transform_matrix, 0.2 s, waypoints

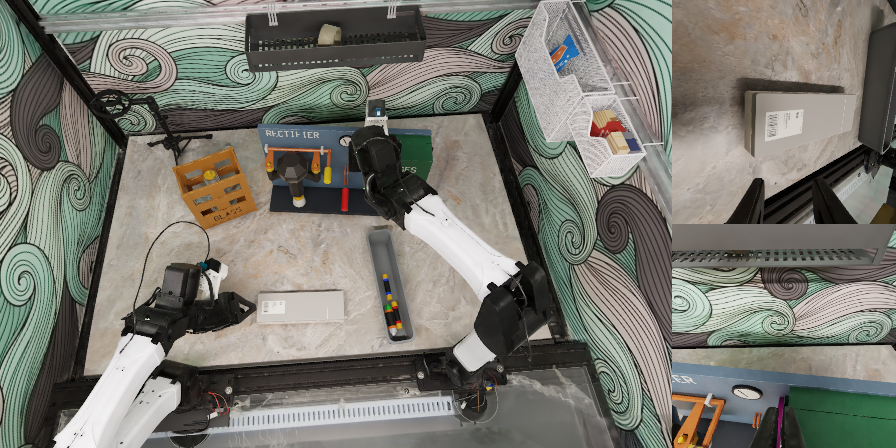R 452 -133 305, 92 -4 -38, -4 -100 -1, 2. L 156 167 97, 23 -60 -76, 2 -78 62, 35. Camera -103 -26 992, 46 -2 -89, -7 -100 -1
right matrix: 0.378 -0.044 0.925 0.452 -0.027 -0.999 -0.037 -0.133 0.925 -0.011 -0.379 0.305; gripper: 0.002
left matrix: 0.972 0.024 0.232 0.156 0.162 -0.782 -0.602 0.167 0.167 0.623 -0.764 0.097; gripper: 0.035

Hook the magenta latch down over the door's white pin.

right matrix: 0.414 0.012 0.910 0.443 0.007 -1.000 0.010 -0.124 0.910 0.003 -0.414 0.289; gripper: 0.001
left matrix: 0.973 0.022 0.229 0.156 0.159 -0.783 -0.602 0.167 0.166 0.622 -0.765 0.096; gripper: 0.034
